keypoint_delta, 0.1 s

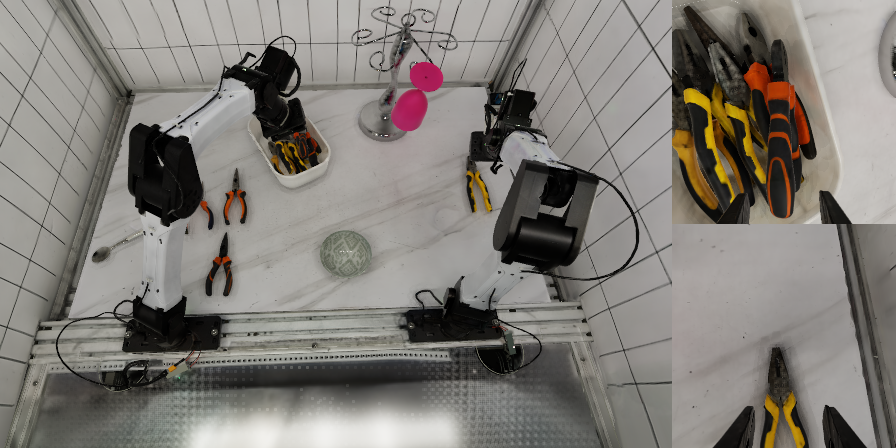R 372 726 600, 16 79 59, 99 -12 -10, 39. L -97 715 638, 27 91 32, 93 -34 16, 38. Camera 845, 1 88 47, 100 -1 0

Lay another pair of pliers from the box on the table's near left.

R500500500500500500500500500 L502520508505499496498503493
